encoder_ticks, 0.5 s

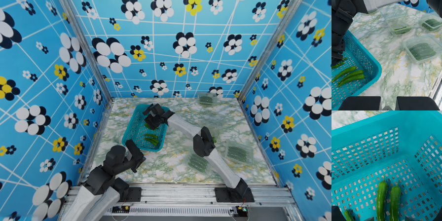R joints 46 152 141 -36 -7 -7, 431 163 40, 38 56 -74, 83 -56 -1, 51. L joints -30 23 38 -48 17 11, 132 181 174, 55 -66 -52, -77 -64 -1, 0. Camera -123 60 875, 64 1 -77, 0 -100 -1
2569,3778,3647,1634,1969,1968,51,1702,2314,2481,1505,2238,2173,0

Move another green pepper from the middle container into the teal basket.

2568,3763,3639,1638,1968,1962,52,1702,2314,2481,1505,2238,2173,0
